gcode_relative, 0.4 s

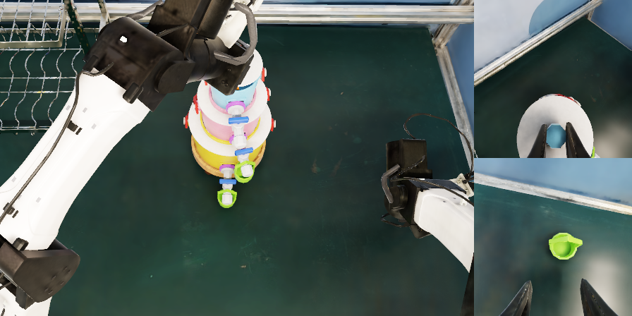R 269 -424 53, 17 -63 -75, -96 -27 1, 51. L 425 -34 326, 58 -45 -68, -64 -77 -3, 19. Camera -4 4 866, 43 -6 -90, -3 -100 5

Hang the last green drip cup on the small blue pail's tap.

T1 G91 G1 X-1.6 Y-6.3 Z-5.9 A0.0 B-0.3 C-0.7 S52.2
T2 G91 G1 X0.0 Y0.0 Z0.0 A0.0 B0.0 C0.0 S6.8
